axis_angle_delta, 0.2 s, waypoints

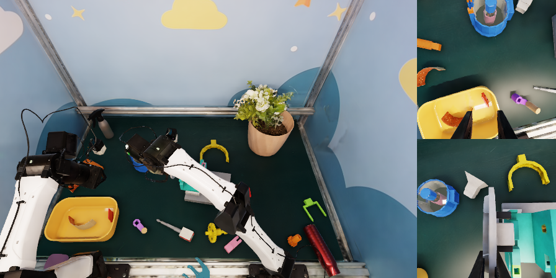R 325 69 215, 54 -6 -84, -16 -99 -3, 12. L 260 307 231, 41 -11 -91, -27 -96 0, 30. Camera -117 -63 898, 63 0 -77, 0 -100 0

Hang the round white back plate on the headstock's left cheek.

right position: -0.1 -0.7 0.4; rotation: -0.91 -0.38 -0.16 2.0; gripper: 0.0
left position: 0.0 -0.1 0.0; rotation: -0.74 -0.39 -0.55 0.3; gripper: 3.0
